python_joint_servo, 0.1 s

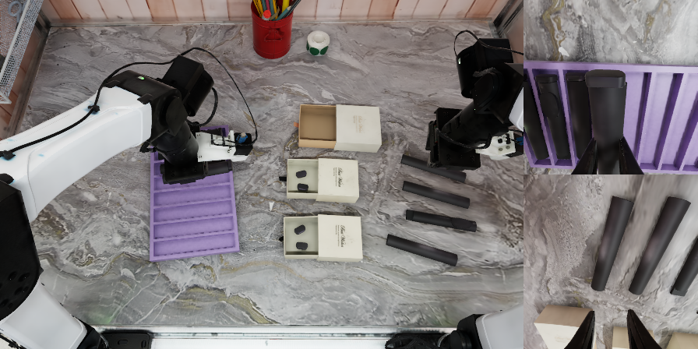R joints -1 99 72 -55 -2 94, 336 -302 80, 12 4 -99, -99 9 -11, 32. L joints -25 106 76 -55 5 55, 315 138 65, 5 -10 -99, -99 -15 -3, 20. Camera 29 8 693, 40 1 -92, 0 -100 -1
right.servo_j([-0.013, 1.731, 1.251, -0.959, -0.035, 1.644])
right.gripper.move(0.032)
left.servo_j([-0.444, 1.842, 1.327, -0.965, 0.079, 0.968])
left.gripper.move(0.020)

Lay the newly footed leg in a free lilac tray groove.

right.servo_j([-0.064, 1.795, 1.292, -1.008, 0.008, 1.731])
left.servo_j([-0.434, 1.899, 1.366, -1.024, 0.044, 1.007])
left.gripper.move(0.000)
